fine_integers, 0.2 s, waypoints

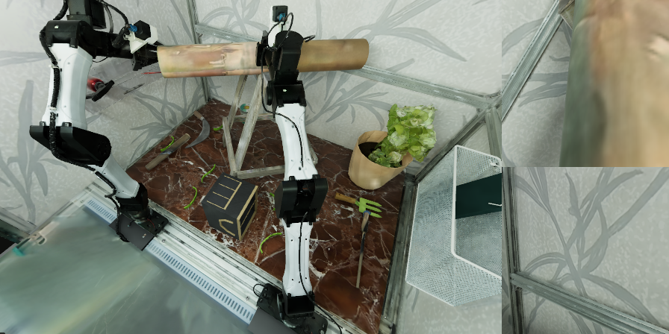R 506 70 526, 75 63 22, 65 -76 -1, 20. L 334 331 482, 81 -46 -36, -57 -48 -67, 25. Camera -117 -236 782, 54 32 -78, 51 -86 0
50618,7012,52590,-15872,-5754,-19719,2038,33443,33107,48202,-19509,15020,-16798,2533

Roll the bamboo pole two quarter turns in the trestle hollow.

50377,7350,52475,-16073,-5842,-19592,2011,33350,32986,47636,-19858,15038,-16805,2458
